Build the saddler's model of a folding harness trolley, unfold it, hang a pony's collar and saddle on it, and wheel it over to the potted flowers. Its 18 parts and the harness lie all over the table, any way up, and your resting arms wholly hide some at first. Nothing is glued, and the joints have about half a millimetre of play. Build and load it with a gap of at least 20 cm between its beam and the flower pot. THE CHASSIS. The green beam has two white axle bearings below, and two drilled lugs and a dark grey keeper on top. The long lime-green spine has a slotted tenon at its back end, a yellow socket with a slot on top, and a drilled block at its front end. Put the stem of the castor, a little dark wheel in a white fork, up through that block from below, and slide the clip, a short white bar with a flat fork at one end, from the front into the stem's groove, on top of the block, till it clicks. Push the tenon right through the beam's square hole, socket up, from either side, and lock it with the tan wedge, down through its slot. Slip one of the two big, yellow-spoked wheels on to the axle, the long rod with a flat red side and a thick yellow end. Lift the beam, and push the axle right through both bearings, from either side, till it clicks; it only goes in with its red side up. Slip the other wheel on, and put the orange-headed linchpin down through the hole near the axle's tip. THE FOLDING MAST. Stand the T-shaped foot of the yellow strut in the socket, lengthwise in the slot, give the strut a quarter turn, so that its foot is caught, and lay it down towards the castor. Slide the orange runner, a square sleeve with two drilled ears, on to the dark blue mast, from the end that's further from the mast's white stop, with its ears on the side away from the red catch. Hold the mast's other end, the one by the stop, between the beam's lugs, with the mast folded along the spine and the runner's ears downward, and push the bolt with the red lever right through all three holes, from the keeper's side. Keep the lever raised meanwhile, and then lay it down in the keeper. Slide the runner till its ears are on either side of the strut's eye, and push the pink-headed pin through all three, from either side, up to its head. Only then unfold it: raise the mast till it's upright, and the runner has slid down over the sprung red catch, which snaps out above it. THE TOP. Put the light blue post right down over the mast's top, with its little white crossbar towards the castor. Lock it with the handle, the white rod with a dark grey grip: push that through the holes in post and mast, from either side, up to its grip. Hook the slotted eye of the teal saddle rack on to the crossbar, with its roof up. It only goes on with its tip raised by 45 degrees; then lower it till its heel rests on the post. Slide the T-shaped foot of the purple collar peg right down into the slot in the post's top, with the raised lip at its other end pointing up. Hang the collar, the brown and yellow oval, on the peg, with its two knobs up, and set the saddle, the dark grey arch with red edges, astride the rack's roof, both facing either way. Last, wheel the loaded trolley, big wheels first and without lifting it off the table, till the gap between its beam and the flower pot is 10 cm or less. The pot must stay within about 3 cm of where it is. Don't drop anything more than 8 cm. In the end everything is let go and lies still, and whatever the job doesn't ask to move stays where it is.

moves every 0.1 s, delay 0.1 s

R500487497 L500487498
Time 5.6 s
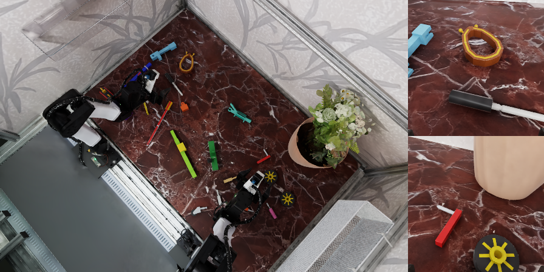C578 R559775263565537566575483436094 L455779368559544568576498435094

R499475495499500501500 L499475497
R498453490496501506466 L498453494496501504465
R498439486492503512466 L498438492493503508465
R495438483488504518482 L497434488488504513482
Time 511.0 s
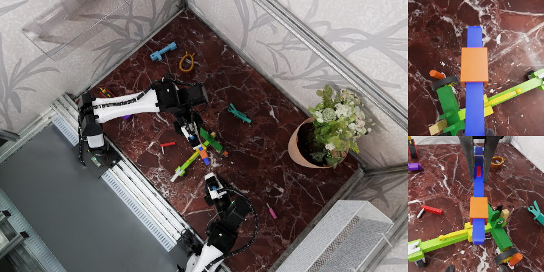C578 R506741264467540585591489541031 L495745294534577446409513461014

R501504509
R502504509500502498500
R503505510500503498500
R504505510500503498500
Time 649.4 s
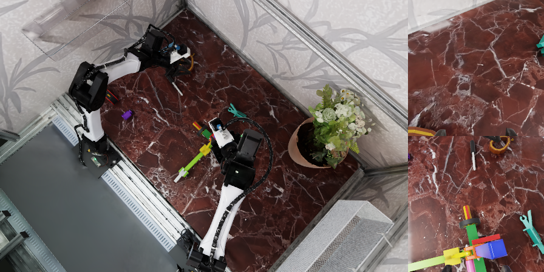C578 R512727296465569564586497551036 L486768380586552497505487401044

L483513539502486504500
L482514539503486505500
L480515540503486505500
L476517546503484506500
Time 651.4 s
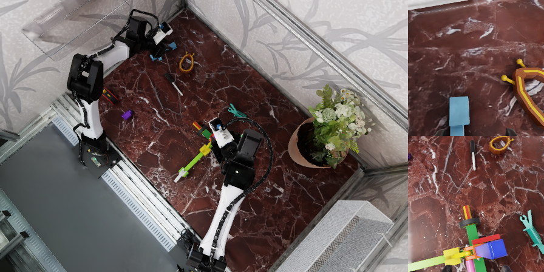C578 R512727296465569564586497551036 L462777412566567535548498413044

L488515510500493505500
L489514508500494504500
L490514508500495504500
L491514507500495503500
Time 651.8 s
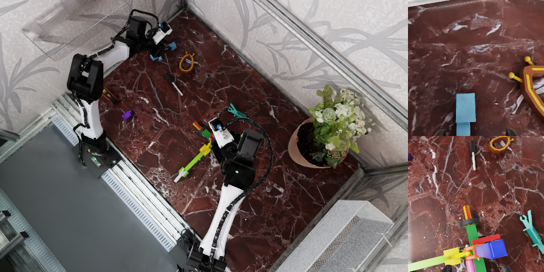C578 R512727296465569564586497551036 L461778413563568537551500414044

L492513507500495503500
L492513507500495503500
L493512506500496503500
L495510504
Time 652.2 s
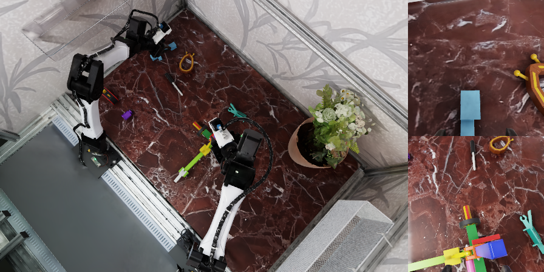C578 R512727296465569564586497551036 L459779414561569538553500415044

L498505503
hold
hold
hold
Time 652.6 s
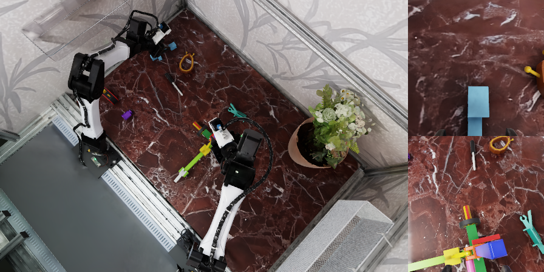C578 R512727296465569564586497551036 L458781415559570540555501416044

L501501498
L501501498
hold
hold
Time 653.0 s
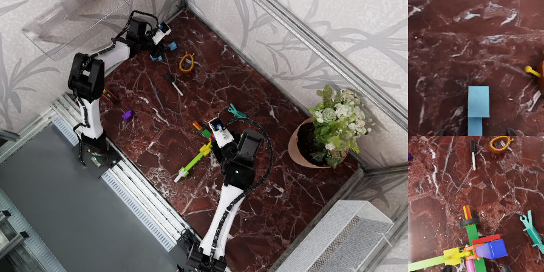C578 R512727296465569564586497551036 L458781415559570540555502416044

hold
L509507503
L516513505
L516513507
L518508509
L517499512503501499500
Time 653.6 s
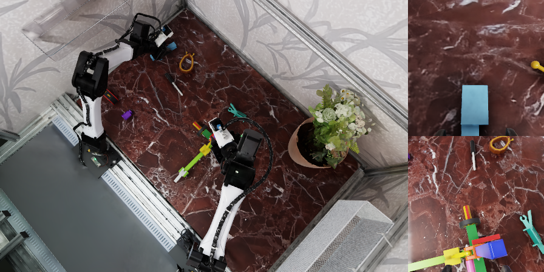C578 R512727296465569564586497551036 L460788415558572537555499417044

L516495515504500498500
L512495512503500498500
L510497510
L510497509
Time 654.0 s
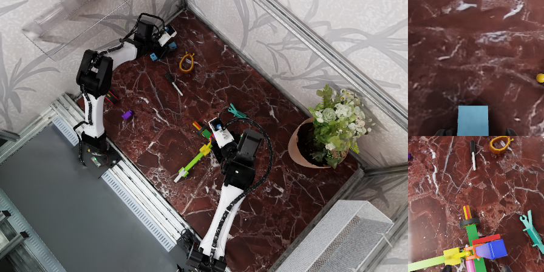C578 R512727296465569564586497551036 L463790417559572538555499416044

L511497509503500499500
L512496509503500499500
L511496508503500499500
L510498508
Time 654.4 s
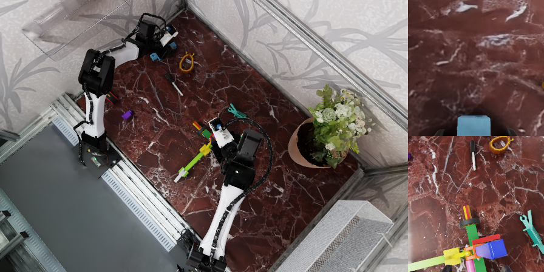C578 R512727296465569564586497551036 L465791418559571538555499416044

L508498506
L506498505
L505498503
L504498503
